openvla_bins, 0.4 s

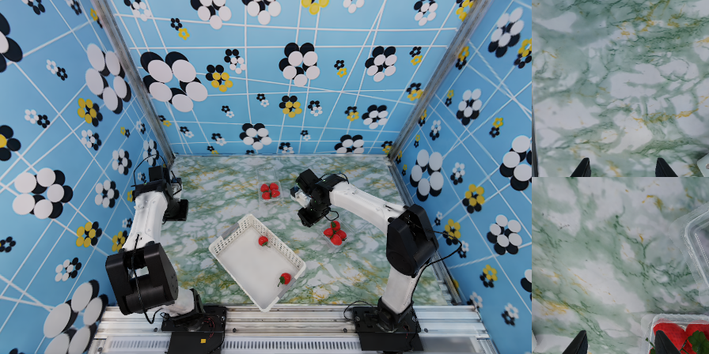R 164 162 876, -7 54 84, 79 -48 38, 47. L -316 140 833, -7 42 91, 100 1 7, 46. Camera 885, -1 -63 -77

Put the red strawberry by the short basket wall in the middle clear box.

106 147 103 113 124 116 126 128 128 128 128 128 128 125
